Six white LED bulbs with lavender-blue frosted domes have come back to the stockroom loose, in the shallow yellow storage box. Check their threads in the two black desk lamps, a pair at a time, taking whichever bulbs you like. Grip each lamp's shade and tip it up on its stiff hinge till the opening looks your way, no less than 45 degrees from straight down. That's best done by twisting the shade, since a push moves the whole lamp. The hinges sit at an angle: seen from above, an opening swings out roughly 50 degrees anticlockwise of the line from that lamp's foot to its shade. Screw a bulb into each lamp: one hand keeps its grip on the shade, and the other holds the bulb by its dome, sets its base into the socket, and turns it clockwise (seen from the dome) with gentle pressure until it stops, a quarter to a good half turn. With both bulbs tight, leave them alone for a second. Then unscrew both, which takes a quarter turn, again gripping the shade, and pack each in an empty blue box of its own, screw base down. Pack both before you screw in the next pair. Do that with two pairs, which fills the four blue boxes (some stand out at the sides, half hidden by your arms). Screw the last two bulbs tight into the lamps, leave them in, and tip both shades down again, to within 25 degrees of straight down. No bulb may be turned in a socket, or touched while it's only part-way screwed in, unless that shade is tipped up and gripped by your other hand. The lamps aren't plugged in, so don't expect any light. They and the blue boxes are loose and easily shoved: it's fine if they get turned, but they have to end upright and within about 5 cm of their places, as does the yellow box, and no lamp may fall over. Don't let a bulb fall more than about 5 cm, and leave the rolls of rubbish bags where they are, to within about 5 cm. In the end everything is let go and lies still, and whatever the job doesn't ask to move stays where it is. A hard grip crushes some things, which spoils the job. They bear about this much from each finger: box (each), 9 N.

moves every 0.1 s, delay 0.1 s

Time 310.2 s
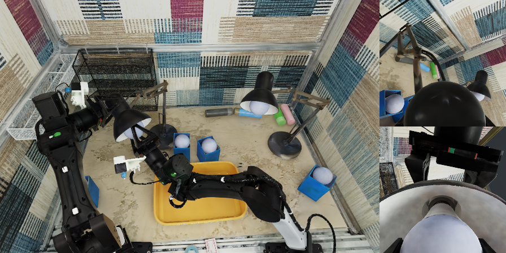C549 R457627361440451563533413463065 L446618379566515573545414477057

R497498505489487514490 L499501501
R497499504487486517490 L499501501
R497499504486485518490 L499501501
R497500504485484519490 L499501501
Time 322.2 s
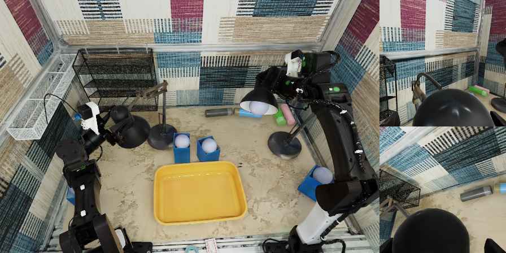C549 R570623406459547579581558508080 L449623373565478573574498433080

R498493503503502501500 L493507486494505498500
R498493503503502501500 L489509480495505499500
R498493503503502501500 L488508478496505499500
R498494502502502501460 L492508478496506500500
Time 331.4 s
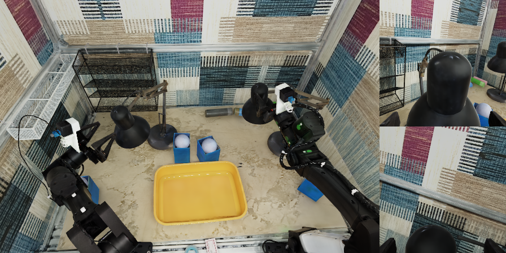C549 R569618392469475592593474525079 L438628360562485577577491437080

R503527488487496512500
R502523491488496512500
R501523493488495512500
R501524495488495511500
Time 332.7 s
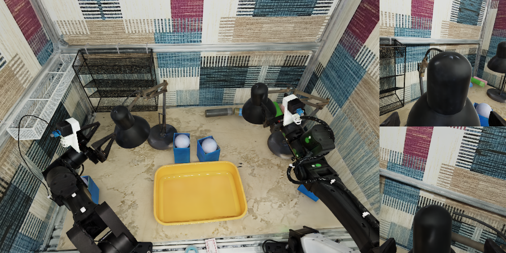C549 R572620384469476592594475525079 L438628360562485577577491437080

R497519503489496511500
R498513502492497510500
R499507501494498509500
R499502501497498507500
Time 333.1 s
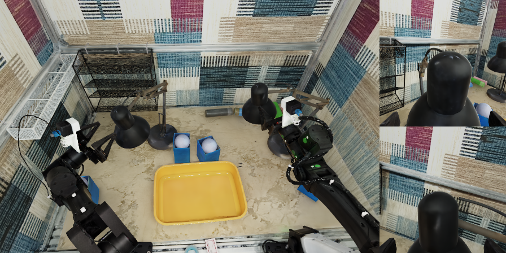C549 R572626385468483593594481529079 L438628360562485577577491437080

R499499500498499505500
R499498500500499503500
R500498500
R501498500
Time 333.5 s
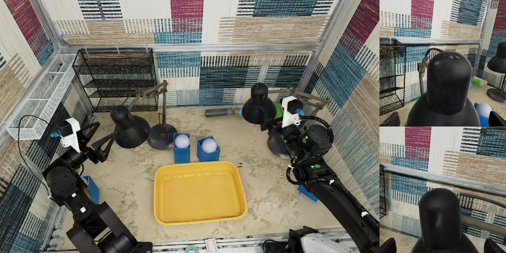C549 R572626385468483593594487530079 L438628360562485577577491437080

R500497500
R499498500
R500498500
R500498500
R500498500
hold
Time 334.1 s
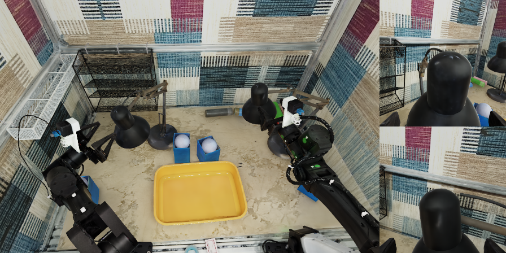C549 R572626385468483593594487530079 L438628360562485577577491437080

hold
hold
hold
hold
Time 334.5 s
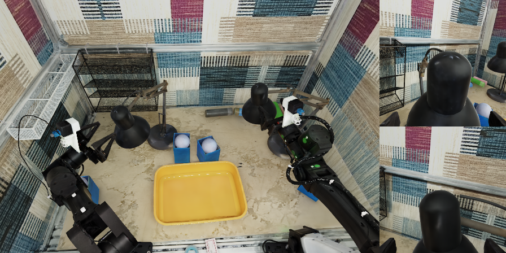C549 R572626385468482593594487530079 L438628360562485577577491437080

hold
hold
hold
hold
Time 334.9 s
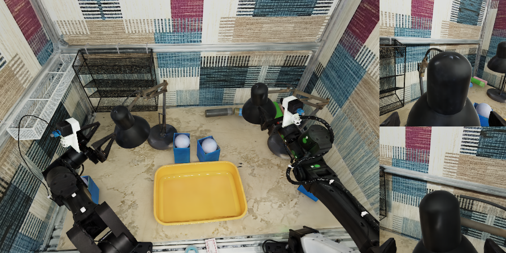C549 R572626385468482593594486530079 L438628360562485577577491437080

hold
hold
hold
hold
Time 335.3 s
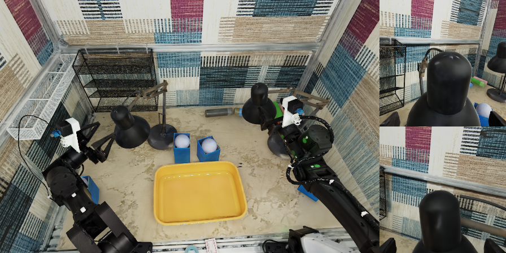C549 R572626385468482593594486530079 L438628360562485577577491437080

hold
hold
hold
hold
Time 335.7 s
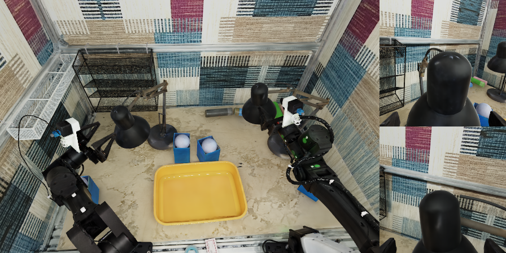C549 R572626385468482593594486530079 L438628360562485577577491437080

done
